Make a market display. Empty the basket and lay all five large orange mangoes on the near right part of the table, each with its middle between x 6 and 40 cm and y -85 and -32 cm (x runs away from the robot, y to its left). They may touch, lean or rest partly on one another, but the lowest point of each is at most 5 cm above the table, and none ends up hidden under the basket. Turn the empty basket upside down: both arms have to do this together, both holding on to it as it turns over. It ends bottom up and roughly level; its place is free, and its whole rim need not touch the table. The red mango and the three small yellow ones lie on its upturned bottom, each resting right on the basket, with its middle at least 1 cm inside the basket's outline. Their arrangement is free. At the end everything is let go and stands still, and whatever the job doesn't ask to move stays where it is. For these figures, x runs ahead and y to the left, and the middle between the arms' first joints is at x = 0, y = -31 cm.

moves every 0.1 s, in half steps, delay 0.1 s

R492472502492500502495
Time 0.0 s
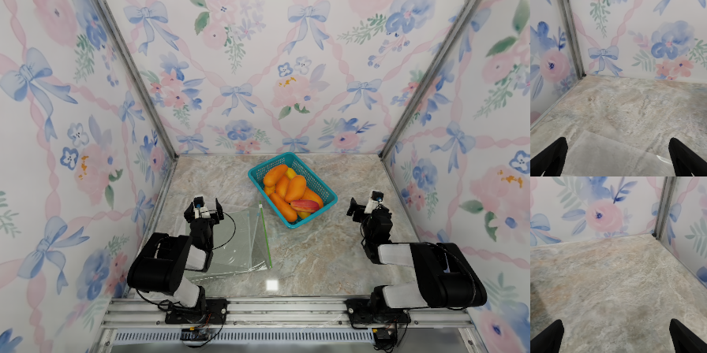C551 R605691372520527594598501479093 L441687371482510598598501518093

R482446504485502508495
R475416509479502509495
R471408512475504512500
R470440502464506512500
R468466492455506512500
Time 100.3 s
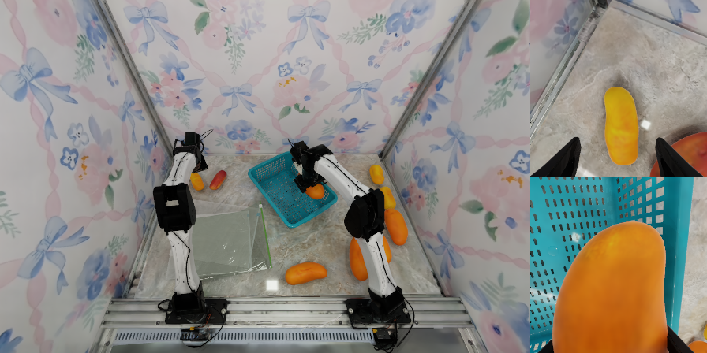C551 R551689393517595526586473543068 L417693419469584544588508547069

R537386449510512503500
R555406436503512499500
R568428428496514495500
R576446427491514495500
R576454430495516497500
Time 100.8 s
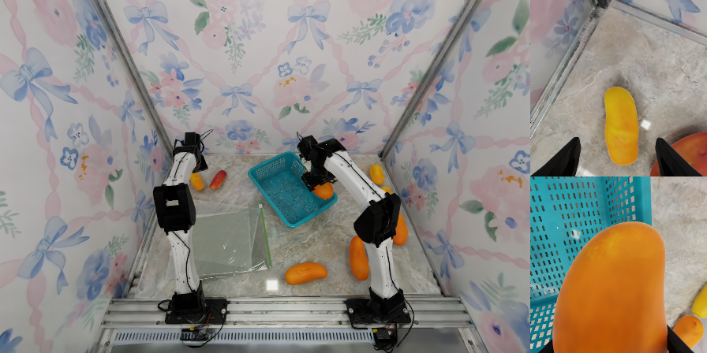C551 R558677384519595523587473540068 L417693419469584544588508547069

R574456431499514497500
R568454432504512500500
R564452437510512503500
R566456440512512504500
R563460446513512505500
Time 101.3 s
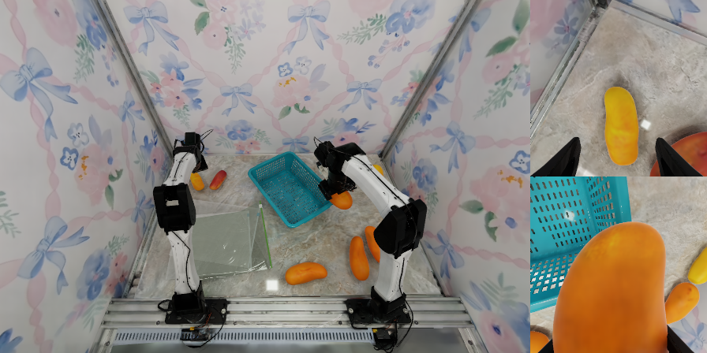C551 R573675370524596513589473536068 L417693419469584544588508547069

R563464446514510503500
R562468445514508503500
R559470445514506503500
R561470446514506503500
R562472445512506502500
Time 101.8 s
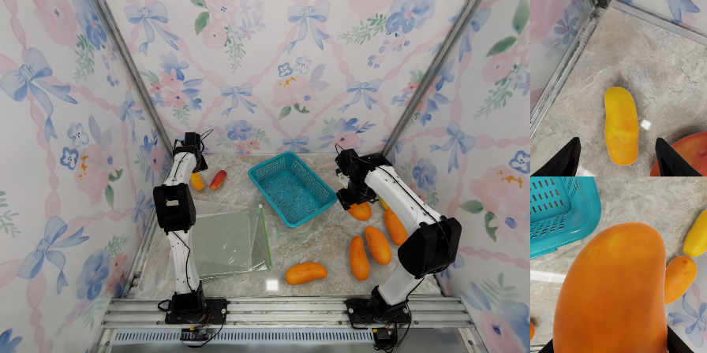C551 R587673358525596512592473528068 L417693419469584544588508547069

R561474446512506502500
R560476444510506503500
R560478444510506503500
R560480444511504501500
R559482441511504501500
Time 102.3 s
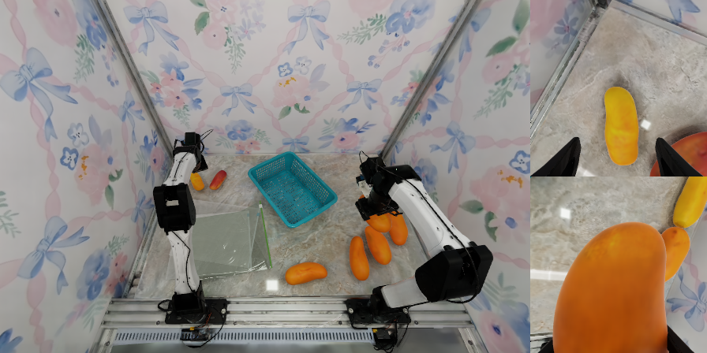C551 R600672347525596511594473521068 L417693419469584544588508547069

R559482441511502501500
R558482443509502500500
R560486444509502500500
R558490443509502500500
R557492445507500499500
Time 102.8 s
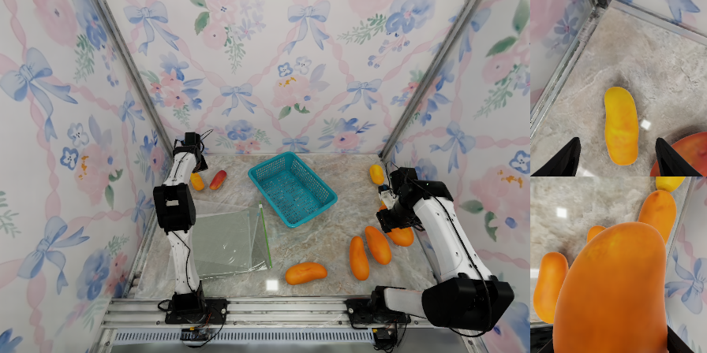C551 R614672334525596511595474514068 L417693419469584544588508547069

R556496446508500498500
R555500448508498498500
R555506448508498498500
R553512452511496497500
R553518456511496497500
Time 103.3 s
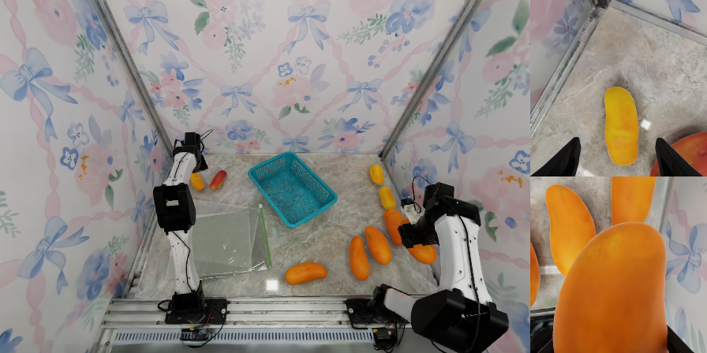C551 R629675320525597507597475506068 L417693419469584544588508547069

R550520461509494496500
R547530471510494494500
R544540478511494492500
R529550488511494492500
R521546502512496491500
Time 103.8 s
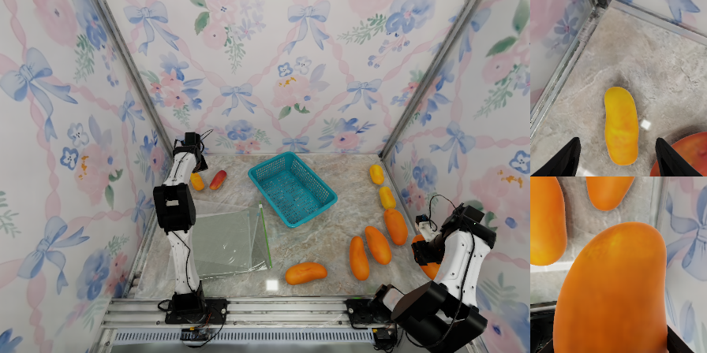C551 R637684310523597505597477502068 L417693419469584544588508547069

R516536513513496489500
R514514517515498490500
R514508517515500490500
R512506516513500489500
R507512513512500491500
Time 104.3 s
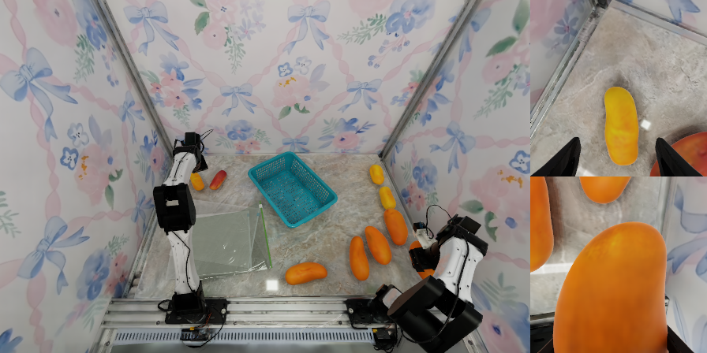C551 R639692309523597506597476502068 L417693419469584544588508547069

R503510511509500491500
R505506512509502491500
R505504512509502491500
R506504510509504491500
R506506510509504491500
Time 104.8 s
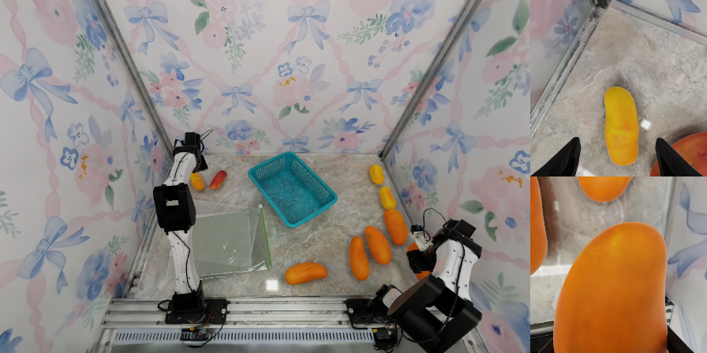C551 R639697309524597507597476502068 L417693419469584544588508547069

R506500510508504493500
R506494510508504493500
R506490510508504493500
R504490509508504493500
R502490508508504493500
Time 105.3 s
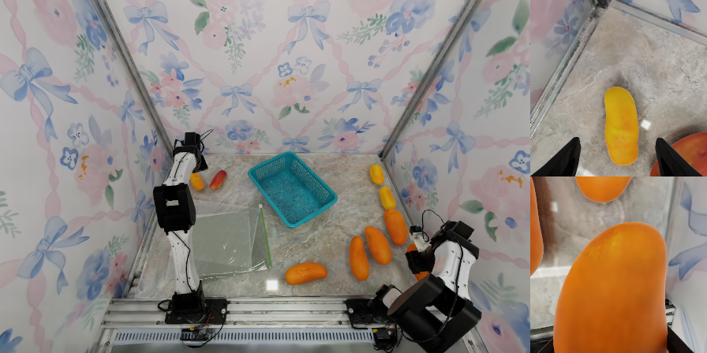C551 R639698310525597507597475502068 L417693419469584544588508547069

R502490508507504495500
R502490505507502495500
R500492504505500496500
R500496504
hold
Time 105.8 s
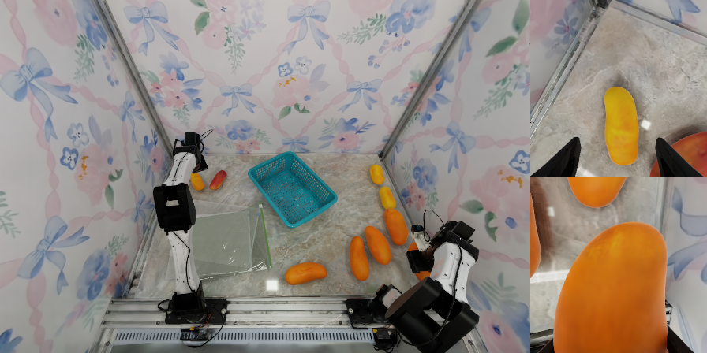C551 R640697310527596510596473499068 L417693419469584544588508547069

hold
hold
hold
R498530499499502502500
R498560499499506502500
R496578498499506502500
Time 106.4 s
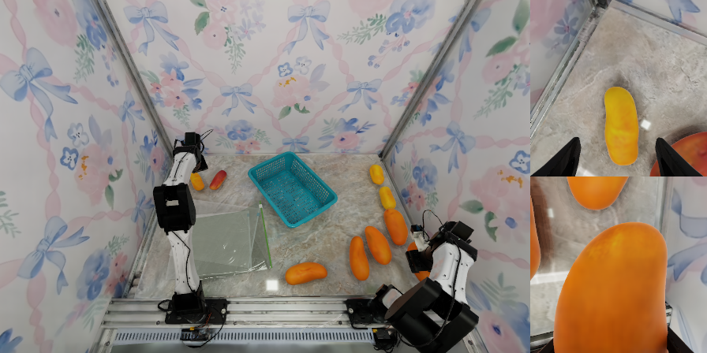C551 R640699310527596510596473499068 L417693419469584544588508547069

R504576502501506498500
R513552509503504495500
R518534512507504492500
R518516512505502491500
R516506509504502493500
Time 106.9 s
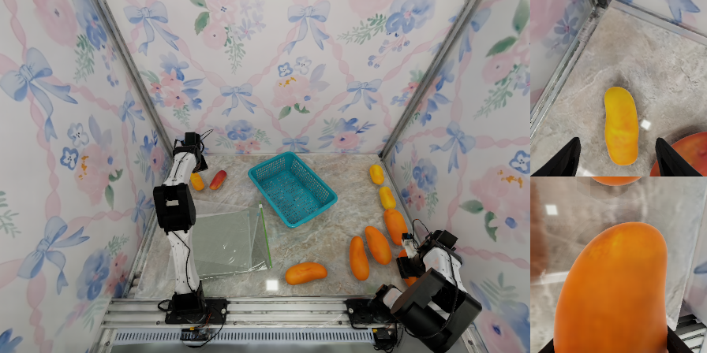C551 R638712309525596508597475497068 L417693419469584544588508547069

R511502506
R508502502
R505502498498502499524
R502502496497502501524
R502500496497502501515
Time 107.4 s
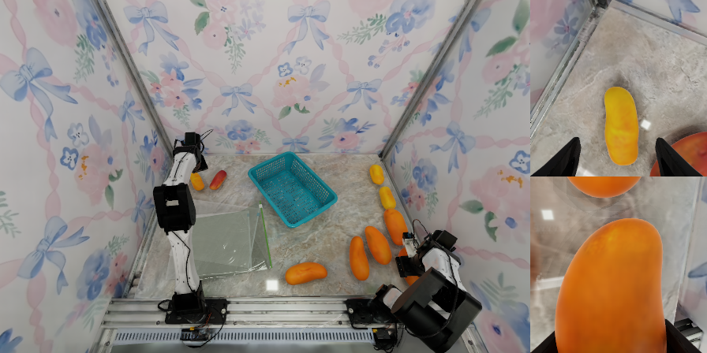C551 R639713311527596511596473496084 L417693419469584544588508547069

hold
R501496498
R501492498
R490454497
R480418496
R480388498500498500500
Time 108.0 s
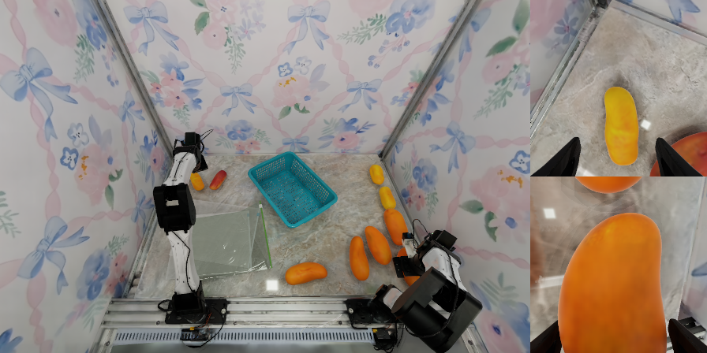C551 R638711310526596510596474496091 L417693419469584544588508547069

R481382497501496503500
R477398488496494512500
R471412487495490518500
R458428507497488519500
R446442528498484520500
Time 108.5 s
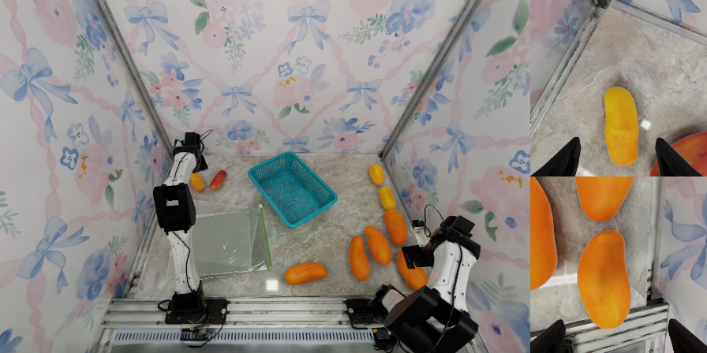C551 R637688313527595514596473498091 L417693419469584544588508547069

R435462544498484520500
R432472554500488521500
R436478559502492517500
R442480562505496516500
R442480564505496516495
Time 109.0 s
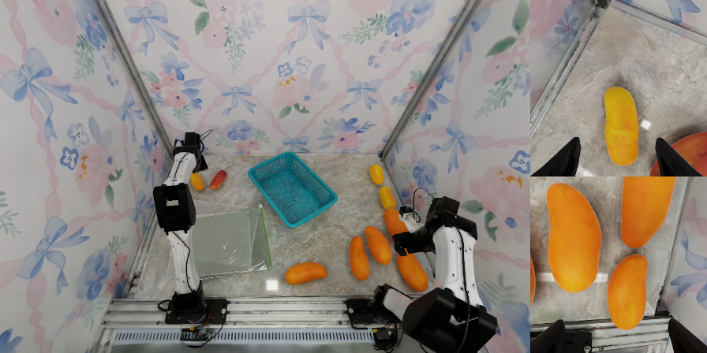C551 R625684324516597516598483511091 L417693419469584544588508547069

R445480568508498515495
R444482570508496515491
R445484573508496515491
R445484577509494514491
R447484581510494515491
